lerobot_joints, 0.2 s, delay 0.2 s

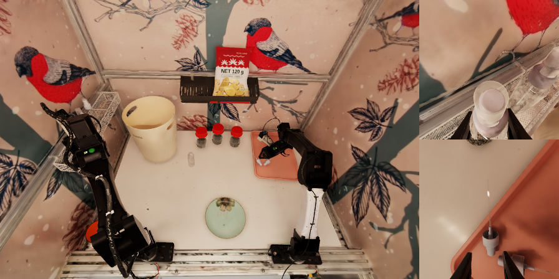R joints -1 130 106 -56 -27 -33, 473 -239 69, 14 45 -88, 58 -76 -29, 34. L joints 33 73 81 -29 -19 -9, 302 561 397, 55 76 -35, 81 -58 1, 34. Camera -153 78 916, 66 -1 -75, 1 -100 3
{"right_j1.pos": -1.3, "right_j2.pos": 130.0, "right_j3.pos": 105.9, "right_j4.pos": -56.2, "right_j5.pos": -26.8, "right_j6.pos": -32.7, "right_grip.pos": 36, "left_j1.pos": 32.9, "left_j2.pos": 73.2, "left_j3.pos": 80.7, "left_j4.pos": -29.0, "left_j5.pos": -19.4, "left_j6.pos": -9.1, "left_grip.pos": 37}

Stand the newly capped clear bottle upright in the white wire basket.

{"right_j1.pos": -1.2, "right_j2.pos": 129.9, "right_j3.pos": 105.5, "right_j4.pos": -56.0, "right_j5.pos": -26.5, "right_j6.pos": -32.5, "right_grip.pos": 35, "left_j1.pos": 32.7, "left_j2.pos": 74.0, "left_j3.pos": 82.4, "left_j4.pos": -31.3, "left_j5.pos": -19.9, "left_j6.pos": -9.4, "left_grip.pos": 61}
